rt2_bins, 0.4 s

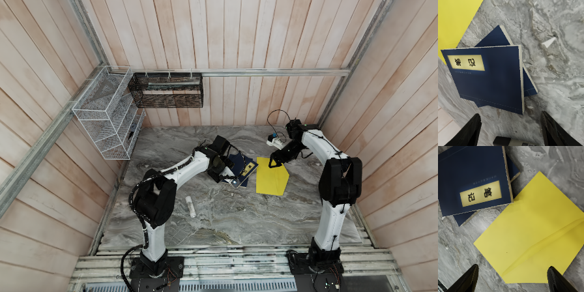R 403 -216 102, 4 37 -93, 53 -79 -29, 76. L 363 28 93, 23 -34 -91, -59 69 -42, 66. Camera -126 63 876, 64 -1 -77, -2 -100 -1

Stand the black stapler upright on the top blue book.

0 102 88 126 113 133 108 48 98 123 137 117 127 113 75
